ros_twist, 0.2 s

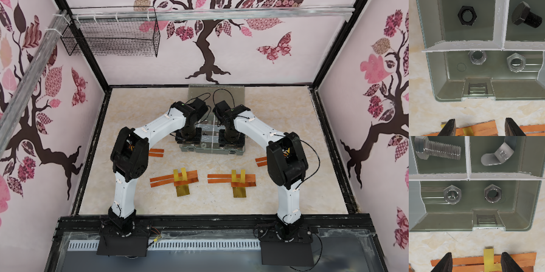R 330 -102 98, 7 -1 -100, -6 -100 1, 43. L 343 70 95, 8 -1 -100, -4 -100 1, 44. Camera -180 -25 995, 53 3 -85, 3 -100 -2

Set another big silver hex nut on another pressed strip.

right_twist: {linear: {x: 0.000, y: 0.000, z: 0.000}, angular: {x: 0.00, y: 0.00, z: 0.00}}
right_gripper: {position: 0.044}
left_twist: {linear: {x: 0.026, y: 0.001, z: -0.005}, angular: {x: 0.03, y: -0.06, z: 0.01}}
left_gripper: {position: 0.044}
